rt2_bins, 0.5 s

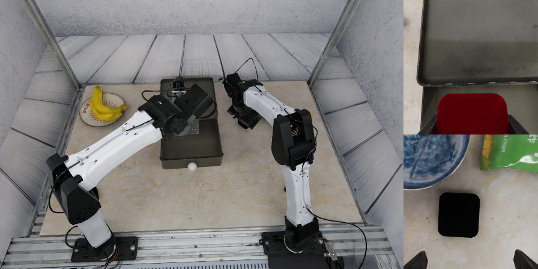R 465 -202 77, 28 -30 -91, -72 -69 0, 82. L 317 54 257, 64 2 -77, 2 -100 0, 57. Camera -155 15 867, 57 -3 -82, -4 -100 2

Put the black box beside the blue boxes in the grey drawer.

0 140 130 120 130 130 124 37 127 129 128 128 129 127 140
